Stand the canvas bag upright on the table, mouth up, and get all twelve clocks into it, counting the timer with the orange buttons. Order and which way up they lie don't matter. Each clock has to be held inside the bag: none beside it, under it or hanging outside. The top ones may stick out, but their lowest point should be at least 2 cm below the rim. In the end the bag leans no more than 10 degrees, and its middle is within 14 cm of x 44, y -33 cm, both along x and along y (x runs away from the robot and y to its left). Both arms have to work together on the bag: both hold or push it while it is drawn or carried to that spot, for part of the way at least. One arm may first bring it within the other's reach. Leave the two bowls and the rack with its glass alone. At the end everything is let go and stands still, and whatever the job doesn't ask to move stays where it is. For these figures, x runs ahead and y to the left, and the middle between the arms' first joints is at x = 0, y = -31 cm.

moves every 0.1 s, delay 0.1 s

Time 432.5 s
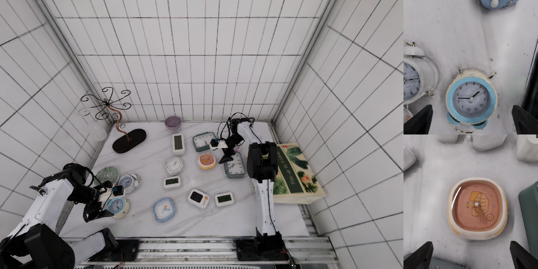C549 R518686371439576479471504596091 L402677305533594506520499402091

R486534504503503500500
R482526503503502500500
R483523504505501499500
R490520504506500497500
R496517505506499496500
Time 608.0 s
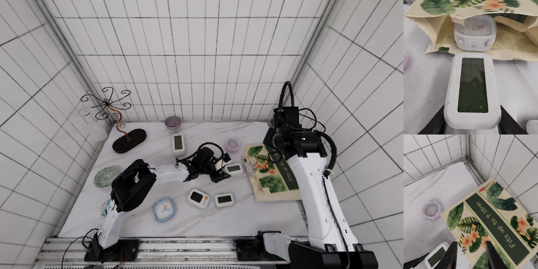C549 R575621349535571561586500450033 L533683346584553514521492403054

L510481496
L511483498
L512487498
L511492499
L510497498
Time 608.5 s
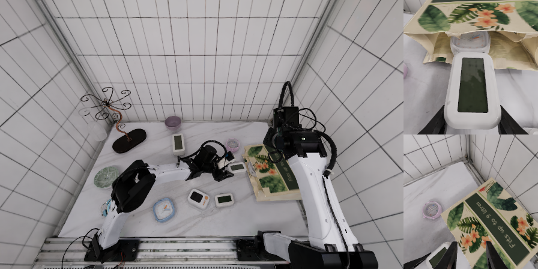C549 R575621349535571561586500450033 L537678345585551512519492402054

L507499498
L504499498
L503497499
L503495500
L503495500
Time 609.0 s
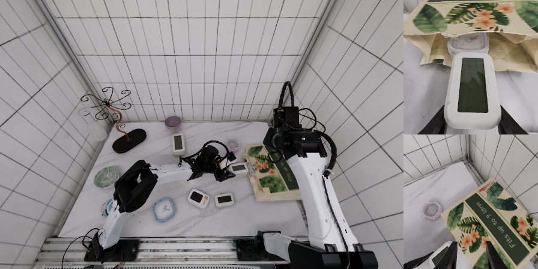C549 R575621349535571561586500450033 L538679345585552511518492402054

L502495500
L502496500
L501497500
L500497501
L500498501
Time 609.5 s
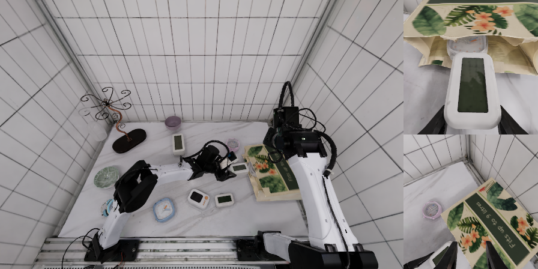C549 R575621349535571561586500450033 L539678344585552511519490402054

L499498502
L500498501
L500498501
L500498501
L500498500
